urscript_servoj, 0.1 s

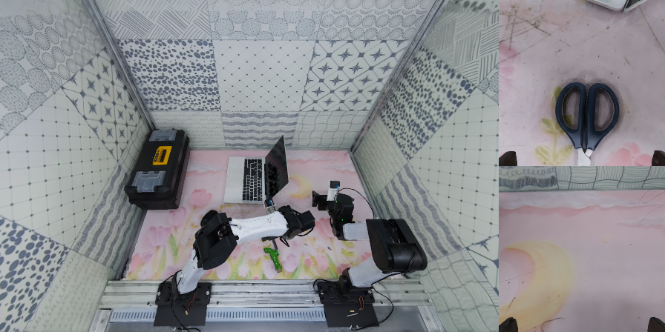R joints -1 91 22 47 -3 2, 393 -295 77, 92 5 -39, 3 -100 -5, 91. L joints -68 120 96 -66 -30 -88, 232 -37 76, 44 18 -88, 36 -93 -2, 91. Camera -105 61 907, 63 -1 -78, -1 -100 0
servoj([-0.0134, 1.5816, 0.3802, 0.8163, -0.0498, 0.0328]) # right
rq_move(0) # right
servoj([-1.1955, 2.0943, 1.6786, -1.1476, -0.5283, -1.5338]) # left
rq_move(0) # left

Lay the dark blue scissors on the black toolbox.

servoj([-1.1813, 2.1001, 1.5744, -0.9964, -0.5779, -1.4746]) # left
